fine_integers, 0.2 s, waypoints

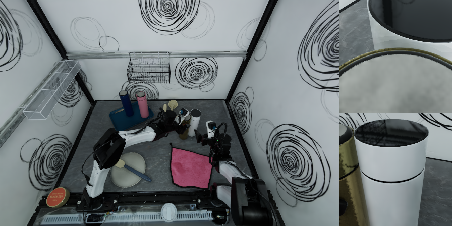R 336 -266 177, 92 34 -18, 34 -94 1, 89. L 397 -169 162, 53 -74 -43, -81 -58 0, 64. Camera -133 -56 881, 65 -2 -76, -2 -100 0
33601,-26588,17747,-22221,-4011,-18567,8933,39714,-16941,16188,20510,-10560,13005,6415

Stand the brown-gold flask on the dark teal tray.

33603,-26586,17758,-22223,-4010,-18572,8970,39468,-15321,19744,20627,-10481,13001,2349
